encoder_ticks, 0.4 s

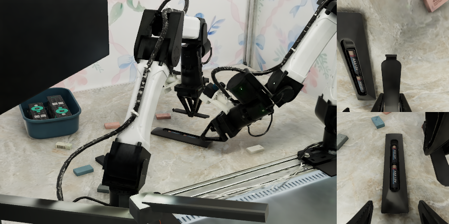R joints 67 82 23 17 26 22, 194 -36 42, 65 43 -62, 56 -83 1, 60. L joints -48 132 117 -74 3 -82, 293 -39 66, -4 -5 -100, 56 -83 2, 16. Camera -829 658 639, 80 -44 -40, -48 -88 1
2813,2986,2306,2237,2341,2295,60,1501,3546,3383,1201,2080,1110,16

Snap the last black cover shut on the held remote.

2815,2988,2304,2244,2346,2298,61,1500,3548,3385,1188,2078,1109,10
